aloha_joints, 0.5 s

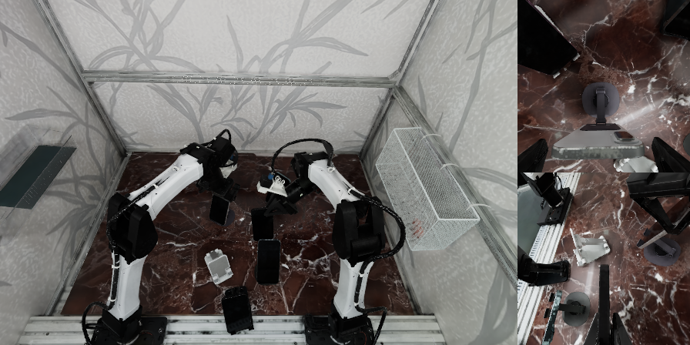R joints 14 113 95 -80 -51 -79, 310 -94 179, -26 74 -62, 95 10 -28, 11. L joints -31 121 115 -70 0 -3, 400 65 155, 20 -11 -97, -47 -88 0, 95. Camera -116 -47 886, 64 -2 -77, 0 -100 2
[-0.546, 2.120, 2.013, -1.225, -0.007, -0.055, 1.00, 0.237, 1.979, 1.661, -1.395, -0.889, -1.381, 0.12]

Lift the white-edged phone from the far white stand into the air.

[-0.406, 2.011, 1.966, -1.186, 0.228, 0.144, 1.00, 0.376, 2.046, 1.907, -1.573, -1.007, -1.369, 0.00]
